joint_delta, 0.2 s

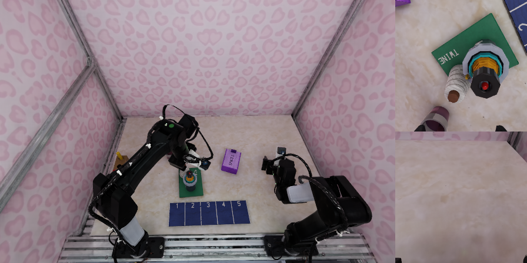R joints 2 90 16 52 13 0, 367 -328 80, 90 -20 -38, -17 -98 10, 92. L joints -33 96 96 -79 4 86, 277 110 213, 11 -15 -98, -86 48 -17, 56. Camera -115 61 884, 64 0 -77, -1 -100 -1

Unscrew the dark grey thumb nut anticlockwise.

L475537539428478538499
